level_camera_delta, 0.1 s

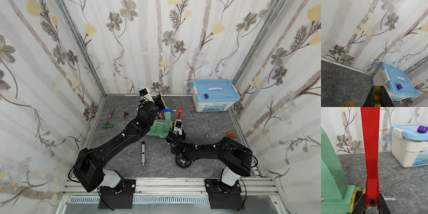R 111 739 445, 14 16 98, 99 -1 -14, 18. L -11 547 521, 28 6 96, 77 -61 -18, 10. Camera 897, 0 78 63, 100 0 0

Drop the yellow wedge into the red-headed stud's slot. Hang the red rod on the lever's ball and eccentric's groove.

R500500500500500500486 L515474482497502520490
